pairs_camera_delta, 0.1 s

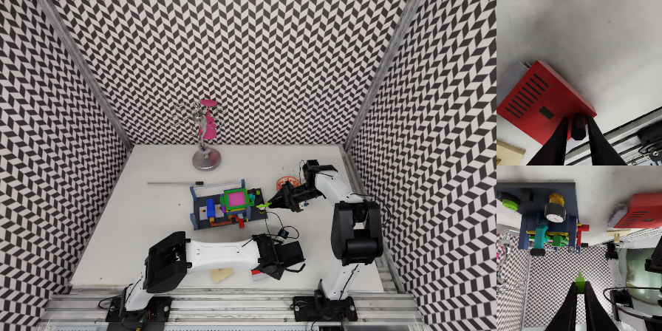R 86 139 825, -87 37 34, 12 81 -58, 11. L 80 349 801, 13 44 89, 87 38 -32, 26. Camera 880, -1 -63 -77

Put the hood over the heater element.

R: position x=+0 y=+0 z=+0 rotation rx=+0.1 ry=+0.0 rz=-0.1 grip=-11 | L: position x=-1 y=+1 z=-1 rotation rx=+0.0 ry=+0.2 rz=+0.1 grip=-1
